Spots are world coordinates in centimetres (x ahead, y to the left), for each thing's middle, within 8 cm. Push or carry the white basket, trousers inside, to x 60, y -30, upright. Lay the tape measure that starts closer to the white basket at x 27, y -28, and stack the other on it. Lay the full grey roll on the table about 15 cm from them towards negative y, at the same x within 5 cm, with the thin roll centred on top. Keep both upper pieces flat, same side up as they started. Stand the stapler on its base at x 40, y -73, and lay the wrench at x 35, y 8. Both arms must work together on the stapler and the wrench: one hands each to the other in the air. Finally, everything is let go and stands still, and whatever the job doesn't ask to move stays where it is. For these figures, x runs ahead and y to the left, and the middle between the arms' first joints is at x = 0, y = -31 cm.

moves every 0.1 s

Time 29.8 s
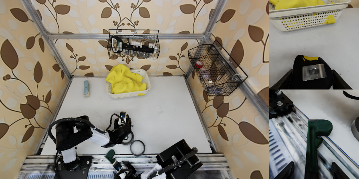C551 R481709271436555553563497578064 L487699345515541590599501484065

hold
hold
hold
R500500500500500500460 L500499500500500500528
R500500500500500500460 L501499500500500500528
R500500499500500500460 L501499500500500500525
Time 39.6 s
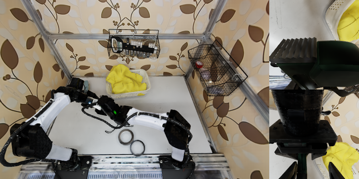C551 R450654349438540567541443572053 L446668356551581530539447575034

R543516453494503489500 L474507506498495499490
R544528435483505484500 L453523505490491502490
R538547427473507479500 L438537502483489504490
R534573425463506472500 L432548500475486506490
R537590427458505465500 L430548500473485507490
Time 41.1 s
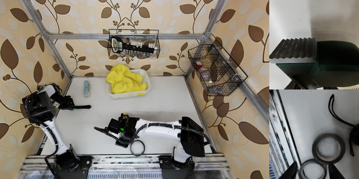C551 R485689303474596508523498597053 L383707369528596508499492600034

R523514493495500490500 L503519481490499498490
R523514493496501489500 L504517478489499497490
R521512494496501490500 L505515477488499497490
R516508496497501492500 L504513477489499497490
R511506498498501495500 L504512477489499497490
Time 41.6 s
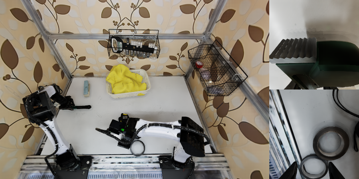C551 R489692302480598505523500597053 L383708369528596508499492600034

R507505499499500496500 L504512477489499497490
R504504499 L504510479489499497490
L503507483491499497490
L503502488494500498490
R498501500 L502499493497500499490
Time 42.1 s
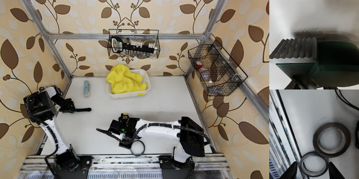C551 R491692301483598504523500597053 L384712364530595500499501600034

R498501500 L502498497
R498501500 L501498499
L501498500
R498500501
R498499501
R498499501
R498499501
R499499501
R498499501
R498499501
R498499501
R499499501
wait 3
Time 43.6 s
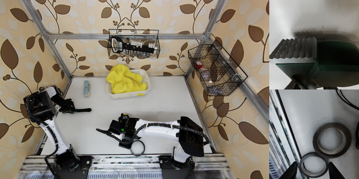C551 R491693301483599504523500597053 L384712363531595499499502600034

R490513505500500503495 L500499501500500500540
R480527510501501506495 L501500501500500500540
R481541510501501504500 L501500501500500500539
R488549507 L499502501500501500507
R496540502499500500500 L495495501
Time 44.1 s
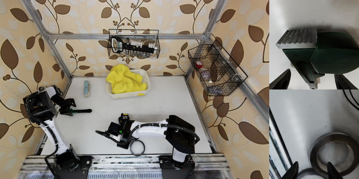C551 R487705304482598505523500597049 L385710363532595499498502600077

R500530500499500499500 L492486501
R500516500 L494471508502504504500
R501509500 L497461512504508507500
R503505499 L501464524515522519500
R505505498 L504471534524534530500
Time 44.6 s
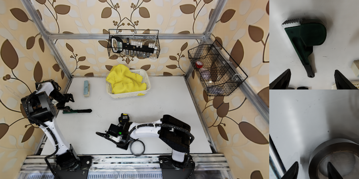C551 R485710304481598505523500597049 L384700367527596503504496600077

R506505498 L510481536528541536500
R506505498 L509488538530542538500
R505504498 L504490540531541538500
R503503499 L503488542532541538500
R502502499 L504482545534541539500
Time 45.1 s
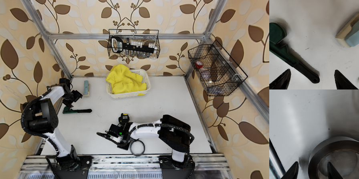C551 R487711304482598504523500597049 L395693374496595531564479574077

L508477547536541539500
L511475547536541538500
L514473546536540537500
L514480538529532530500
L514485530523525523500
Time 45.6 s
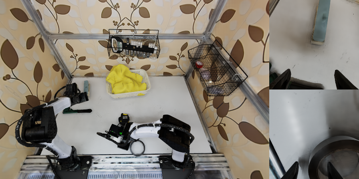C551 R487711304483598504523500597049 L403691382490578561596491528077

L507485525517514516500
L501485521514507510500
L497486518511503507500
L497488515509501505500
L497491512508500504500
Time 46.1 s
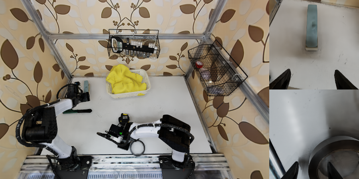C551 R487711304483598504523500597049 L405690385490573568598497517077

L497492511507500504500
L497493510506500503500
L498495508505500502500
L499497506504500501500
L500500503
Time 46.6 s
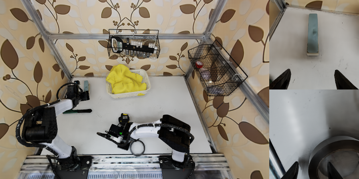C551 R487711304483598504523500597049 L404687387488568572598499517077

L500502501
L501503500
L501504499
L500504499
L500504499
L500504499
L500503499
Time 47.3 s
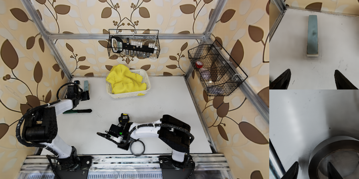C551 R487711304483598504523500597049 L404687388488567573599499517077

L500503499
hold
hold
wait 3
R500500500500500500460 L498508512501500500500
R500500500500500500460 L496515524
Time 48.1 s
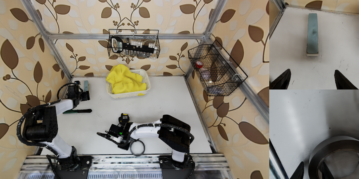C551 R487711304483598504523500597024 L404690388488569572599500517077

R500500500500500500470 L493526539
R500500500500500500483 L492525550504500500500
R500500500500500500483 L492516550507500500500
R500500500500500500483 L491510544507500501500
L491501534507500501500
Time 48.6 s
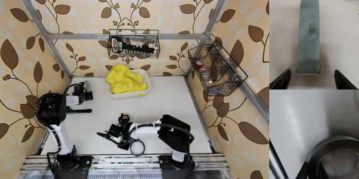C551 R487711304483598504523500597018 L402707401488572568598500517077

L492497529506500501500
R500489500 L494492521506500500500
R500479500 L495490515505500500500
R514470500500504500490 L495488511505500500500
R526462501500507501490 L495488511505500500500
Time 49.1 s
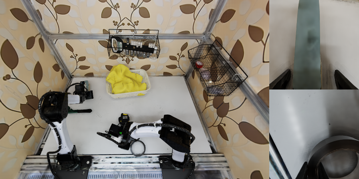C551 R489708303484599503524500597018 L402709404487571569598500518077

R543466521501515502490 L495488511505500500500
R558478539501522501490 L495488510504500500500
R565492555500528499490 L496490509504500500500
R564497559500529498490 L498494506
R545497559501525500490 L500498502
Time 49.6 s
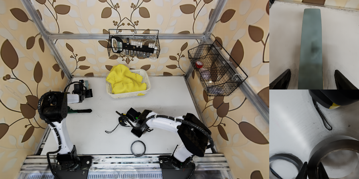C551 R511703323486599508556501583018 L400706407487568572598500518077

R529497559502522502490
R508507543503513503490
R491517530505507504490
R488519513504501503490
R493518504502500501490
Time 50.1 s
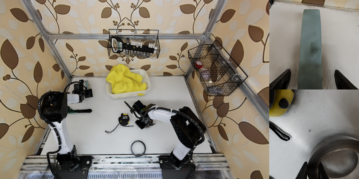C551 R517710336488599511569501572018 L400706407487568572598500518077

R496509501
R496503501
R497502500
R497502499
R497502499
R497502499
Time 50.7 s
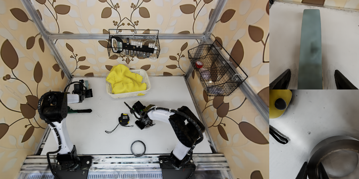C551 R516711336487599512569500573018 L400706407487568572598500518077

R497502499
R498502499
R498502499
R498502499
R498502499
R499500500500500501540 L500501500500500500460
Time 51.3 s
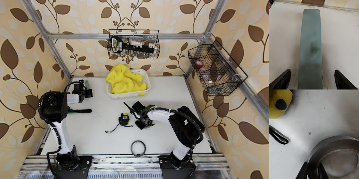C551 R516711336488598512569500573022 L400706407487568572598500518068

R500499500500500500540 L500501500500500500460
R500498500500500500540 L500500500500500500460
R500496500500500500518 L500500500500500500461
R501488499500500500513 L500500500500500500461
R502479498 L501500500500500500461
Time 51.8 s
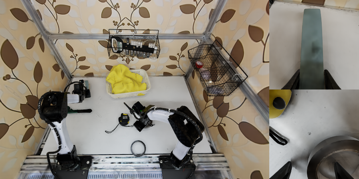C551 R516712336488599511569500573073 L400706407487568572598500518039

R509459494500496502500
R513438492501493505500
R513416496509482520500 L500490500
R512407499515471531500 L500481500
R514407497519465539500 L507467489497505500490
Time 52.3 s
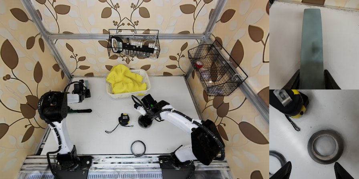C551 R521687338467592519559505581073 L400705407487569571598500517039

R512412491521461542500 L514455477495510500490
R513416487520463541500 L527438460497523499490
R513414486521465540500 L538427451501533498490
R513420495519475531500 L546427442503541497490
R513431501516483523500 L550434438503546497490
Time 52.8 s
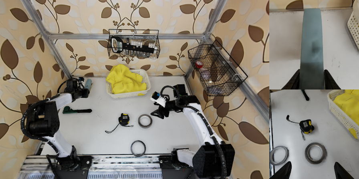C551 R532662341428566522534505594073 L409687394506572569600499493039

R504457497509489514500 L557448436502549497490
R498475491504492509500 L563459433502551498490
R495484487501494506500 L570470433501552497490
R496486489501496505500 L575476434502553497490
R497486492501497504500 L581482437502554496490
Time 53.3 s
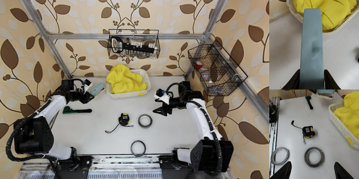C551 R534654342421558519525502597073 L428673374543571555581498441039

R497486494501498504500 L583483440503554495490
R498488495502499503500 L583480447504553495490
R499492496 L583478453505551494490
R500495497 L584482459503549493490
R500497498 L583487461500546494490
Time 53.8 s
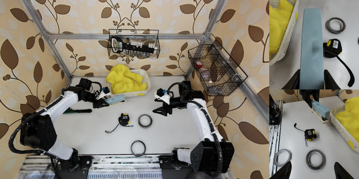C551 R533651341418555518523502597073 L464671358569571515522498403039

L583488466498541494490
L583486470498538494490
L573484477498530494490
L562484482498523494490
L535485484497513494490
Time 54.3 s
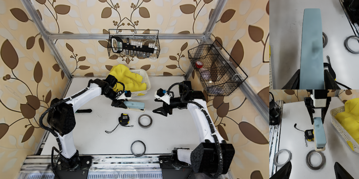C551 R532651340418555518523502597073 L493671354569571488482500402039

L516485485496507494490
L504486485495504495490
L503485487495503495490
L503485488496503495490
L504484489496503494490
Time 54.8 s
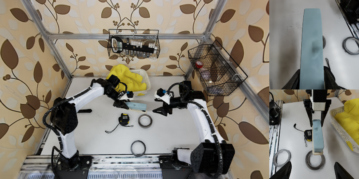C551 R533650341418554519523501597073 L496671352569571483478498402039

L504485491497503495490
L503487493498502495490
L502491495499501497490
L501495496
L500496498
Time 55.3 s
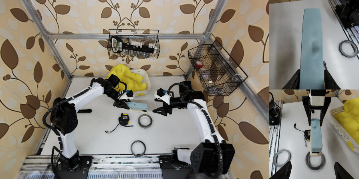C551 R533651341418554519523501597073 L497668351571567480476496403039

L499497499
L499497499
L499498499
hold
hold
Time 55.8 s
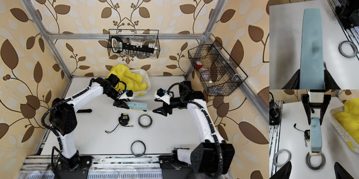C551 R533651341418554519523501597073 L497667350572567481476498403039

L499503500
L499504500
L499504500
L500503501
L500502501
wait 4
R490504510501500501500
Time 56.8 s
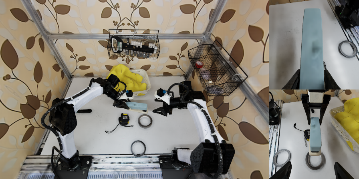C551 R533651341419555519524501597073 L497667350572567480476497403039

R481509520503501502500
R470516524503501503500
R463520525502501503500
R466519521502501502500
R471517519501501501500
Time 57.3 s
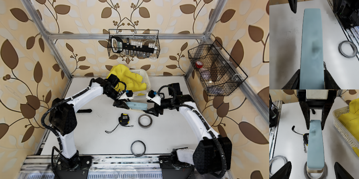C551 R521659344417553517521503598073 L497667350572567481476497403039

R478513514
R482512509500500500500
R489507507
R493504507
R496502507
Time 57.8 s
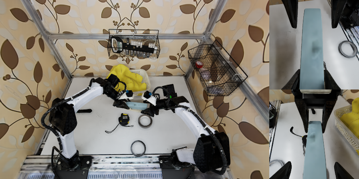C551 R516662345417554517522503598073 L497667350572567481476497403039

R497502505
R497502504
R497502504
R497502503
R498500502
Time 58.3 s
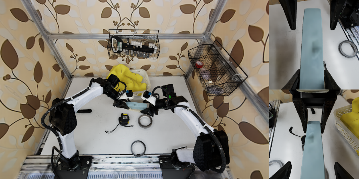C551 R516663346417554516522503598073 L497667350572567481476497403039

R499499502
hold
hold
hold
hold
hold
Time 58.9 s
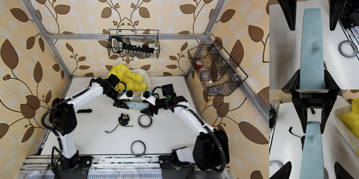C551 R516663346417554516521503598073 L497667350572567481476497403039

R500498500501500500460
R500499500501500500460
R500499500501500500460
R500499500501500500465
R500498500501500500467
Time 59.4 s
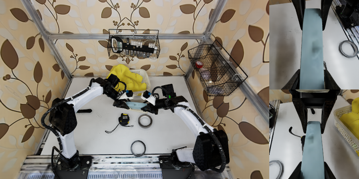C551 R516663346417554516521503598033 L497667350572567481476498403039

R500498500501500500467
R500498500501500500467
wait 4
L500500500500500500527
L500500501500500500527
L500500501500500500525
R499497499
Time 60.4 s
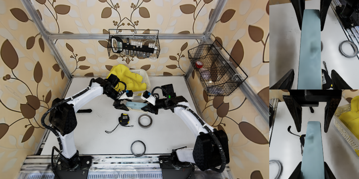C551 R516664347418555518523502597033 L497667350572567481476498403065

R498497498 L496493502
R498497498 L492485503
R512501489500502502490 L484472502498500501500
R526505480500505502490 L475465501496500502500
R546514461499508502490 L464475488498498505500
